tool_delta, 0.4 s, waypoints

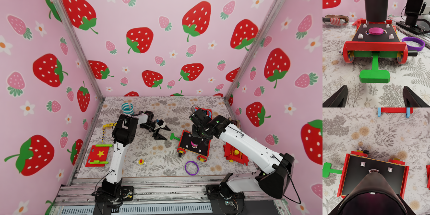R 233 664 403, 9 88 47, 99 -1 -16, 60. L 51 805 472, 91 23 -34, -35 -1 -94, 76. Camera 863, 1 74 67, 100 -1 0

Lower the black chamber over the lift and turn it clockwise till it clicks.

R500500500500500500459 L501499529499500500501
